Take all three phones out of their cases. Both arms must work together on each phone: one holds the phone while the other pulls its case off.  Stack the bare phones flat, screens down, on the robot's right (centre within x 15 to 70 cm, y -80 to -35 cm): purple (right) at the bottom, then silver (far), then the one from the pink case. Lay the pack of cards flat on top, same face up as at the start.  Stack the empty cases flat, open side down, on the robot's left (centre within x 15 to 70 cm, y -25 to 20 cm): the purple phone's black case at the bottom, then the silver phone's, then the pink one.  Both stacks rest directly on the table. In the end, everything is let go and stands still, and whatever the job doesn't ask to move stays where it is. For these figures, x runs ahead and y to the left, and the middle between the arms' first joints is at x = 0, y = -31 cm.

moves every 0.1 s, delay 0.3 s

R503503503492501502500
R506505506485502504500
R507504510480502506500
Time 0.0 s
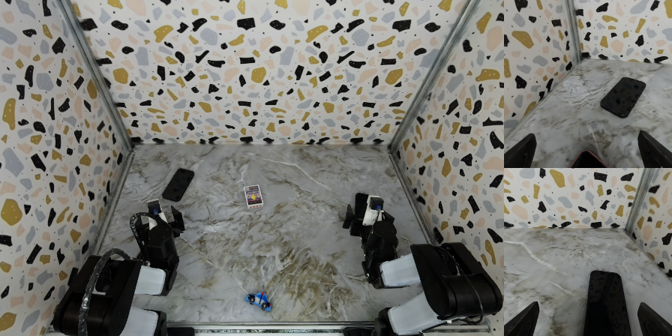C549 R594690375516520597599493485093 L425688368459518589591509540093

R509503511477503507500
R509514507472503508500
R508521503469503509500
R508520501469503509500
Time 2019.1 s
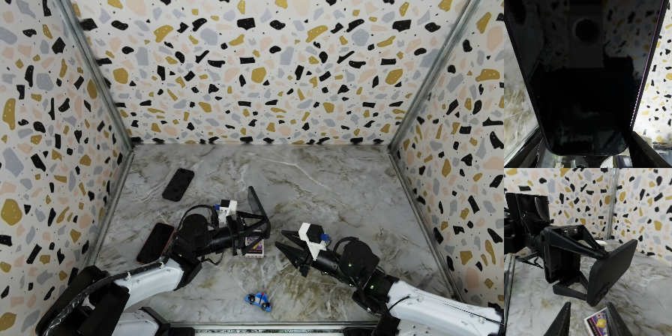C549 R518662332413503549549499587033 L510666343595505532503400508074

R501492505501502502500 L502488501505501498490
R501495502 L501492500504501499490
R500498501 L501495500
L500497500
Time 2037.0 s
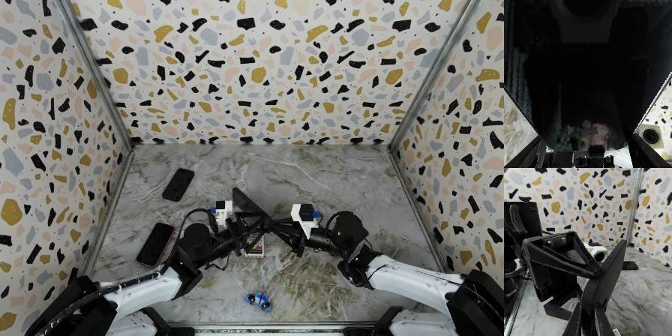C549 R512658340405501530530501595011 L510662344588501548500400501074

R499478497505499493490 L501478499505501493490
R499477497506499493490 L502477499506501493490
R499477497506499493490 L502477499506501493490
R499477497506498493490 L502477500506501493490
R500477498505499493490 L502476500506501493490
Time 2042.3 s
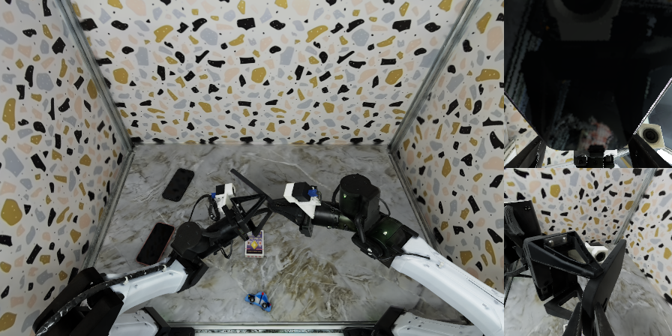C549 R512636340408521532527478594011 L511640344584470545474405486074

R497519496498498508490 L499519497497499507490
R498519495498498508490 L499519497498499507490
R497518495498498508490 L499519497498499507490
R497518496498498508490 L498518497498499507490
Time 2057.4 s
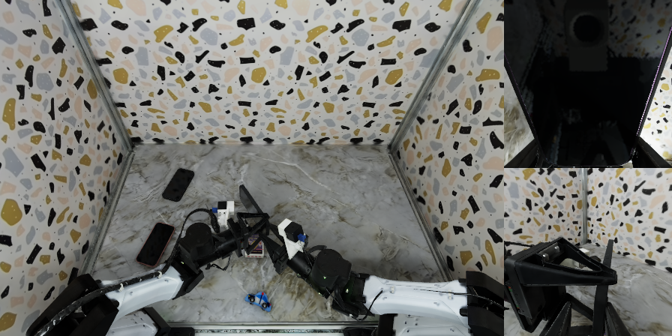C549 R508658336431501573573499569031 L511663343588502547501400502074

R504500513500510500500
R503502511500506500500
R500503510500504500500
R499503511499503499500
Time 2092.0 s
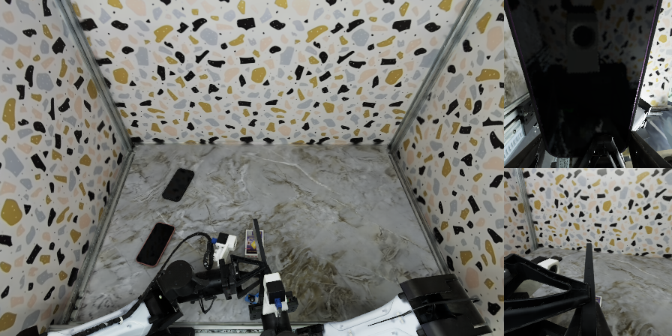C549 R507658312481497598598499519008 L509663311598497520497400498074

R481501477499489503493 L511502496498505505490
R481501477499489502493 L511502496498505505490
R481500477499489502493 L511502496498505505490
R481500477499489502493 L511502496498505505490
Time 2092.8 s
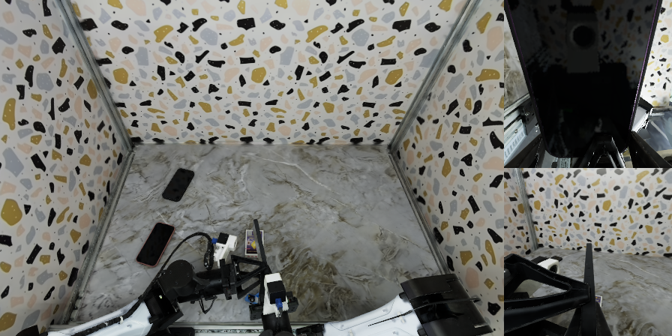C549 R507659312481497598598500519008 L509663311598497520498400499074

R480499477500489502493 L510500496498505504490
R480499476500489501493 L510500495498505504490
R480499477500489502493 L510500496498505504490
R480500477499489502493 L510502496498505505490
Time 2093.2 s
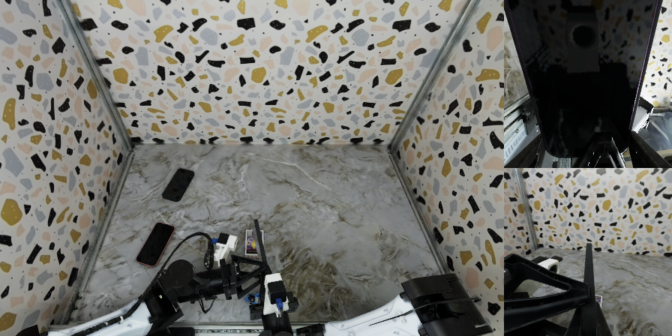C549 R508659312481497598598500519008 L509663311598498520498400499074

R480501477499489502493 L510503496498505505490
R480502477499489503493 L510504496498505505490
R480502477499489503493 L510504496498505505490
R480503476499489503493 L511504496498505506490
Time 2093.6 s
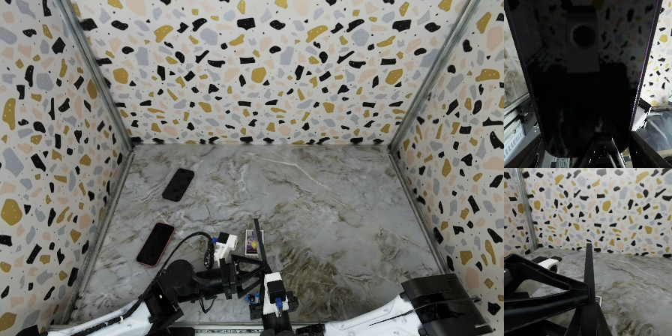C549 R508658312482497598598499518008 L509663311598497520497400498074

R480503477499489503493 L512505497498505506490
R480502477499489503493 L513505497498505506490
R480502477499489503493 L514505498498505506490
R480502476499489503493 L514505498498505506490
R480502476499489502493 L513505497498505506490
R480502476499489502493 L513504497498505506490
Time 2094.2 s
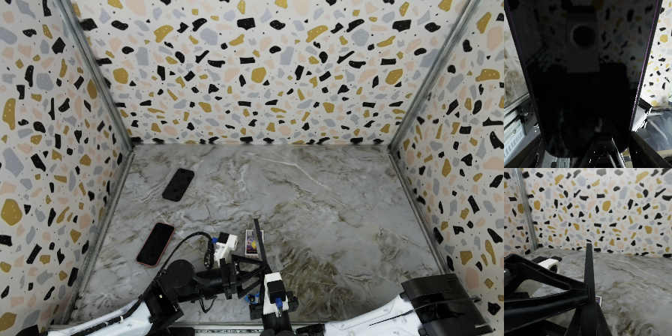C549 R508658312482497598598500518008 L509663311598497520497400499074

R480501476499489502493 L513504497498505506490
R480501476499489502493 L513504497498505506490
R480501476499489502493 L513504496498505505490
R479500476499489502493 L513503496498505505490
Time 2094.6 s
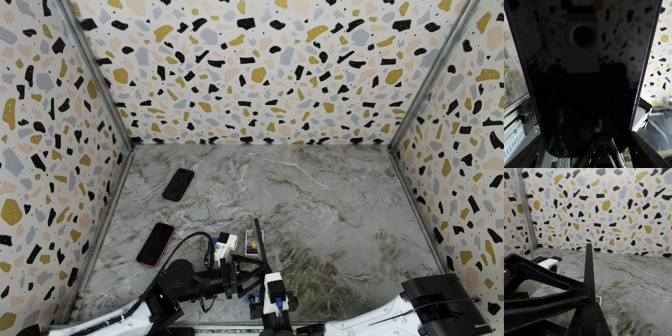C549 R508658312482497598598500518008 L509663311598497520498400499074

R479500475499489502493 L512503496498505505490
R479500475499488502493 L512503496498505505490
R479500475499489502493 L512503496498505505490
R479500475499489502493 L512502496498505505490
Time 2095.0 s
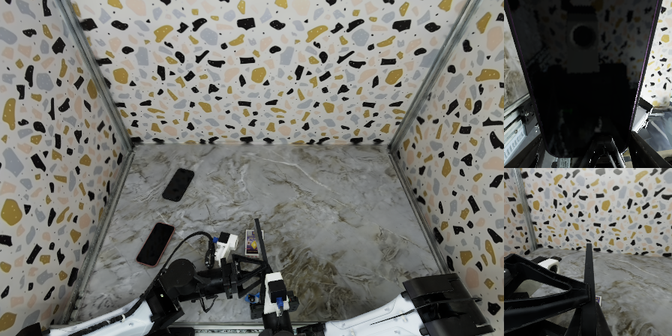C549 R508658312482497598598500518008 L509663312598498520498400499074

R479499475499489502493 L512502496498505505490
R478499475499489502493 L512502496498505505490
R478499475500488501493 L512502496498505505490
R478499475500488501493 L512502496498505505490
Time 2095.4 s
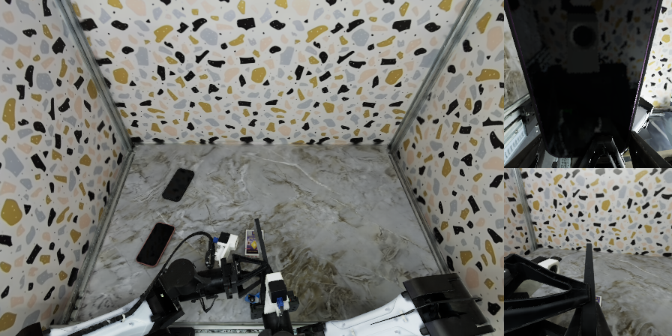C549 R508659313482497598598500518008 L509663312598498520498400499074

R478499475500489501493 L512502496498505505490
R478499475499489502493 L512502496498505505490
R479500475499488502493 L512503496498505505490
R479501475499488502493 L512504496498505506490
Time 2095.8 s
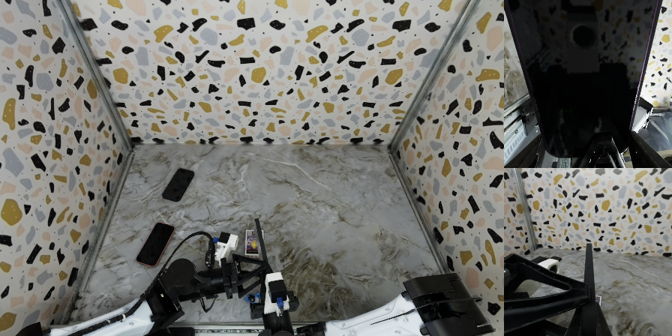C549 R508659313482497598598500518008 L509663312598498520498400499074

R479501475499488502493 L512504496498505506490
R479501475499488503493 L513504496498505506490
R478501475499488503493 L514504497498506506490
R478501475499488503493 L515504497498506506490
R478501475499488502493 L516504498498506506490
R478501474499488502493 L515504497498506506490
R478501474499488502493 L515504497498506506490
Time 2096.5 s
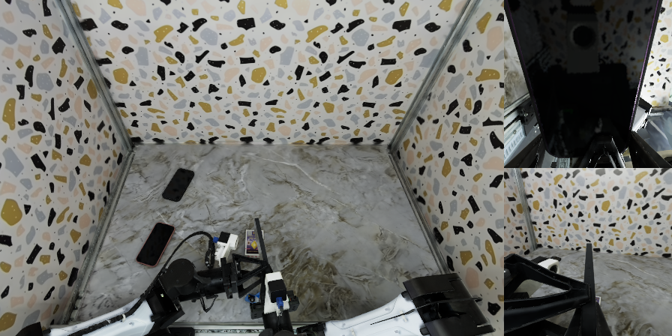C549 R508658313482497598598500518008 L509663312598497520497400499074

R478502474499488502493 L515505497498505506490
R478501474499488502493 L515505497498505506490
R478501474499488502493 L515504497498505506490
R478501474499488502493 L515504496498506506490
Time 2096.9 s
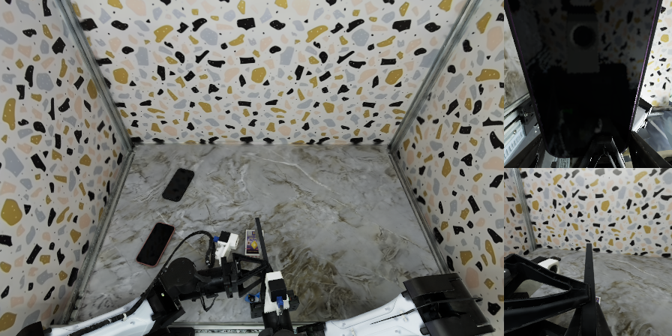C549 R508658313482497598598500518008 L510663312598497519498400499074

R478501474499488502493 L515504496498506505490
R478501474499488502493 L515504496498506505490
R477501473499488502493 L514504496498505505490
R477501473499488502493 L514504496498505506490
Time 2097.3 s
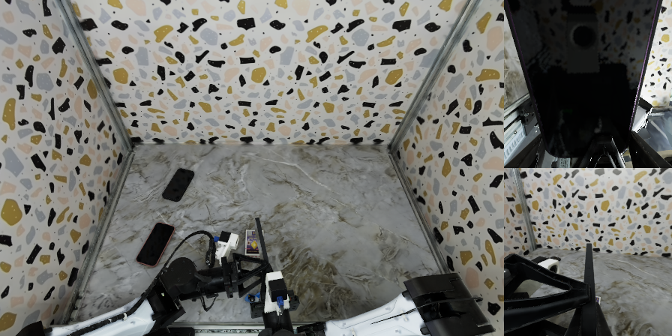C549 R508658313482497598598500518008 L510663312598498519498400499074

R477501473499488502493 L514504496498505505490
R477501473499488502493 L514504496498505505490
R477500473499488502493 L514504496498505505490
R477500473499488502493 L515503497498506505490
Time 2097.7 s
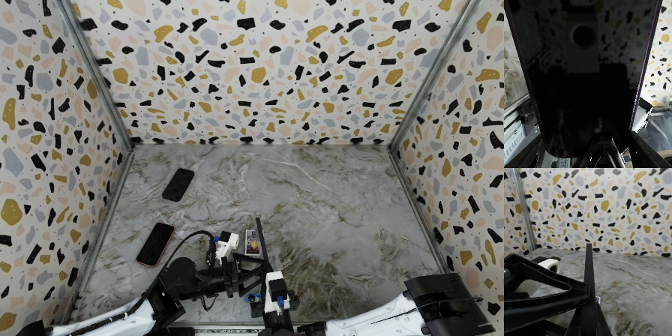C549 R509658313483497598598500517008 L510663312598498519498400499074

R477500473499488502493 L516502497498507505490
R477500473499488502493 L516502497498507505490
R477500473499488502493 L516502498498506505490
R476500472499488502493 L516502497498506505490
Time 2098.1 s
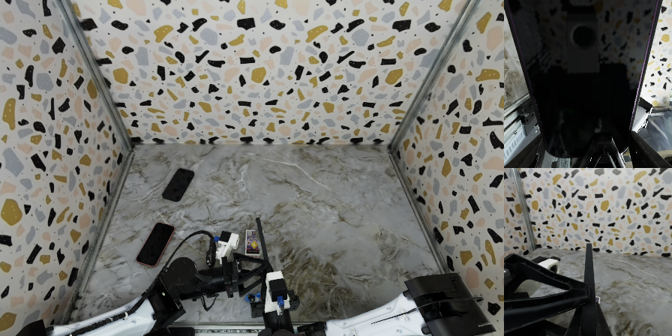C549 R509658313483497598598500517008 L510663312598498519498400499074

R476500472499487502493 L516502497498505505490
R476500472499487502493 L516502497498505505490
R476500472499487502493 L516502497498505505490
R476500472499487502493 L516502496498506505490
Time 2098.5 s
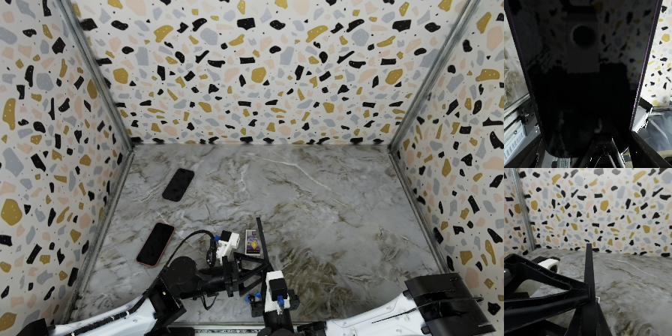C549 R509658313483497598599500517008 L510663313598498519498400499074

R476500472499487502493 L516502496498506505490
R476500472499487502493 L516502496498506505490
R476500472499488502493 L516502496498506505490
R476500472499487502493 L516502497498506505490
R476500472499487502493 L516502497498506505490
R476500472499487502493 L516502497498505505490
R476500472499487502493 L516502496498505505490
R476500472499487502493 L517502495498505506490
R476500472499487502493 L517503494498506506490
R476500472499487502493 L517503494498506506490
R476500472499487502493 L517503494498506505490
R476500472499487502493 L517503494498506505490
R476500472499487502493 L517503494498506506490
R476500472499487502493 L517503494498506506490
R476500472499487502493 L517503494498506505490
R476500472499487502493 L517503494498506505490
R476500472499487502493 L517503494498506505490
R476500472499487502493 L517503494498506505490
R476500472499487502493 L517503494498506506490
R476500472499487502493 L517503494498506505490
R476500472499487502493 L517503494498506505490
R476500472499487502493 L518503494498506506490
R476500472499487502493 L518502493498506506490
R476500472499487502493 L518502493498506506490
R476501472499487502493 L518503493498506506490
R476501472499487502493 L518503493498506506490
R476501472499487502493 L518503493498506506490
R476501472499487502493 L518503493498506506490
R475501472499487502493 L518503493498506506490
R475501472499487502493 L518503493498506506490
R475501472499487502493 L518504493498506506490
R475502472499487502493 L518504493498506506490
R475502472499487502493 L518504493498506506490
R475502472499487502493 L518503493498506506490
R475502472499487502493 L518504493498506506490
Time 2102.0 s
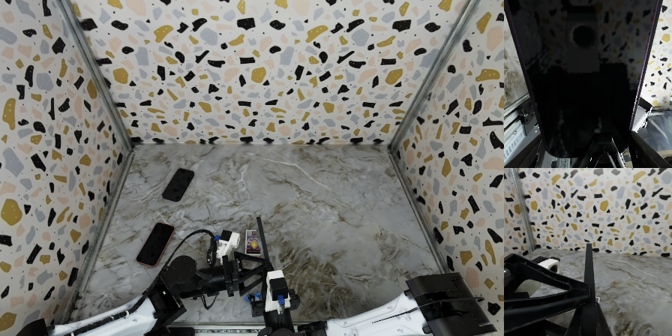C549 R509658313483497598599500517008 L510663313598498518498400499074

R475502472499487502493 L518504493498506506490
R475502472499487502493 L518503493498507506490
R475502472499487502493 L519502492498507506490
R475502472499487502493 L519502492498507506490
R475502472499487502493 L519502492498507506490
R475502472499487502493 L519503492498507506490
R475502472499487502493 L519503492498507506490
R475502472500487501493 L519503492498507506490
R475502472500487501493 L519503492498507506490
R475502472500487501493 L519503492498507506490
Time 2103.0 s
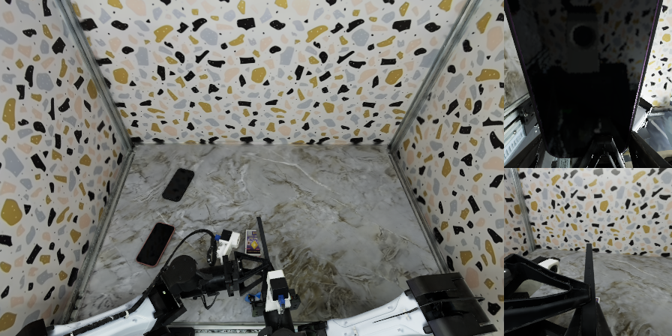C549 R509658313483497598599501517008 L510663313598498518498400499074

R475503472500487502493 L518504492498507506490
R475504471499487502493 L518505492498507506490
R474505471499487502493 L518506492498507506490
R474505472500487502493 L518506492498507506490
R474505472499487502493 L518506492498507506490
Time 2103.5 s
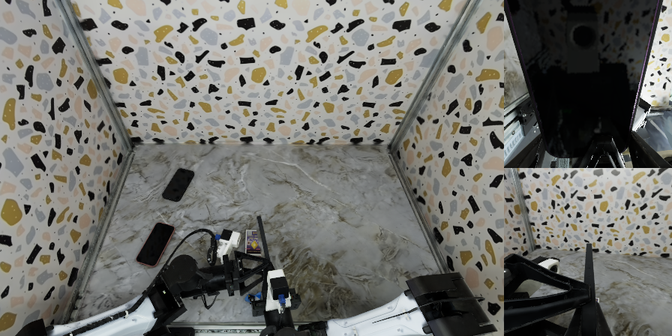C549 R509657313483497598599500517008 L510662313598498518498400499074

R474505472499487502493 L518506492498507506490
R474505471499487502493 L519504492498507506490
R474505472499487502493 L519503491497507506490
R474505472499487502493 L519503491497507506490
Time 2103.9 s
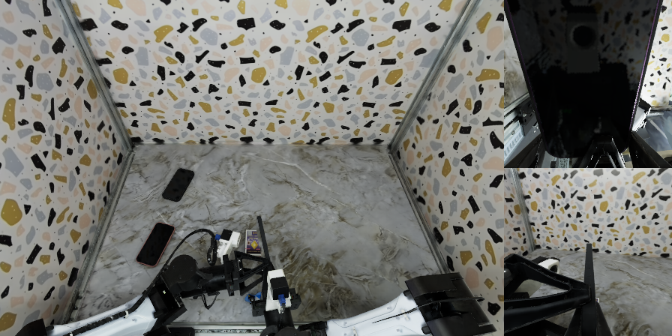C549 R509657313483497598599500517008 L510662313598498518498400499074

R474504471500487502493 L519502491498507506490
R474504471500487501493 L519502491498507506490
R474504471500487501493 L519501491498507505490
R474504472500487501493 L519502491498507505490
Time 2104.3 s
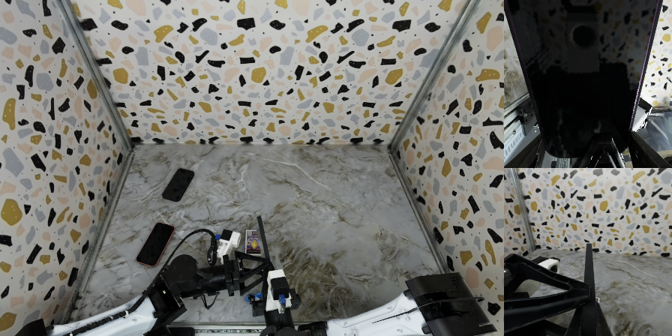C549 R509657313483497599599501517008 L511662313598498518498400499074

R474504471500487501493 L519502491498507505490
R474505471500487501493 L519503491498507505490
R474506471500487501493 L519503491498507506490
R474506471500487501493 L519504491498507506490
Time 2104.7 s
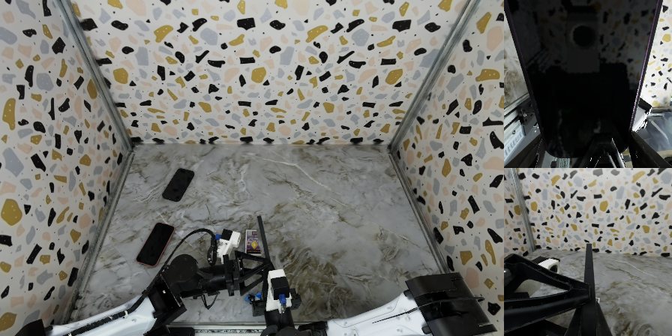C549 R509657313483497598599501517008 L511662313598498519499400499074

R473506471500487501493 L519504491498507506490
R473506471500487501493 L519504491498507506490
R473506471500487501493 L519504491498507506490
R473506471500487501493 L519504491498507506490
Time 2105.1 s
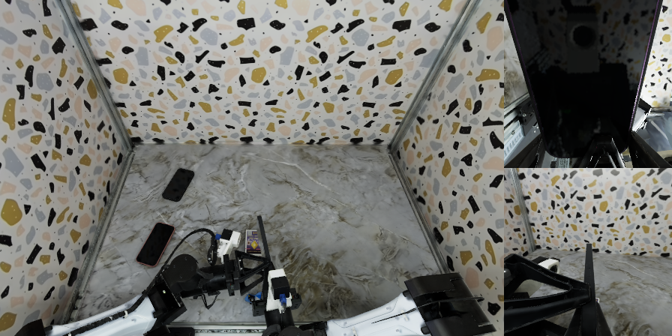C549 R509657313483497599599501517008 L511662313598498519498400499074

R473507471500487501493 L500500500500500500490
R473507471500487501493
R473507472500488501493 L500500499
R475504472500488501493 L501498500
